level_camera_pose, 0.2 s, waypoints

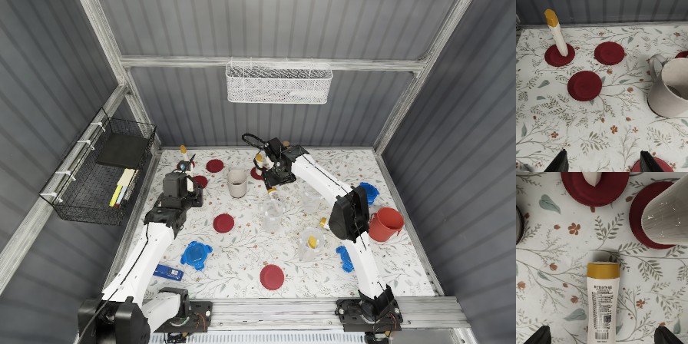R 80 776 575, -10 95 31, 93 -2 36, 70. L -223 683 476, 0 59 81, 100 0 -1, 51. Camera 893, 1 78 63, 100 -1 0
R520694394490595531593498536070 L444671369500559581600500499051

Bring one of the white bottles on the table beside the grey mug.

R522702390493598517593501536070
